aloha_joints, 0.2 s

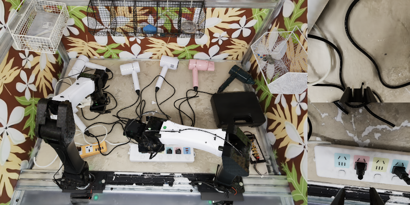R joints 70 99 79 -64 6 65, 126 7 111, 11 5 -99, 9 -100 -4, 35. L joints -10 106 78 -64 -3 -99, 326 262 69, -3 7 -100, 100 -2 -4, 24. Camera -119 -17 898, 52 2 -86, 2 -100 -1
[-0.170, 1.846, 1.353, -1.114, -0.059, -1.725, 0.25, 1.223, 1.725, 1.376, -1.124, 0.100, 1.134, 0.36]

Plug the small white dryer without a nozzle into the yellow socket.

[-0.218, 1.773, 1.422, -1.260, 0.039, -1.653, 0.00, 1.259, 1.608, 1.283, -0.974, 0.231, 1.001, 0.37]
